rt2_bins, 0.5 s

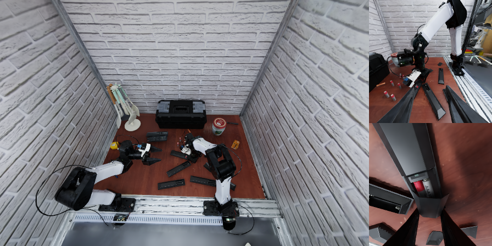R 297 -153 13, -1 0 -100, 85 -53 0, 40. L 233 61 207, 3 -100 -4, -100 -3 1, 60. Camera -112 -102 932, 63 2 -77, 3 -100 -1

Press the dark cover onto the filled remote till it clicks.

0 128 128 132 129 127 128 173 128 128 128 128 128 128 92
